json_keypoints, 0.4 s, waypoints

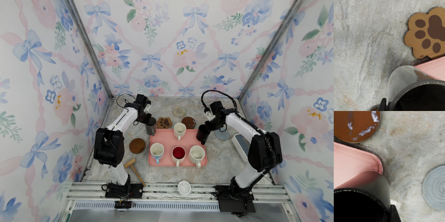R 360 -208 113, 25 9 -96, 33 -94 0, 6. L 401 219 136, 36 -11 -93, -30 -95 0, 8. Camera -133 79 902, 63 0 -78, 1 -100 1
{"right": {"points": [330.2, -218.7, 228.7, 355.6, -195.3, 113.0, 364.3, -220.0, 112.9]}, "left": {"points": [357.7, 232.3, 247.2, 396.5, 205.5, 135.9, 404.8, 231.9, 135.9]}}

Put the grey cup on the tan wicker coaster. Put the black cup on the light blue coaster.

{"right": {"points": [340.7, -321.8, 245.9, 380.9, -311.8, 132.8, 381.0, -331.8, 132.8]}, "left": {"points": [428.7, 327.7, 261.8, 476.5, 316.6, 151.9, 477.0, 336.6, 151.9]}}
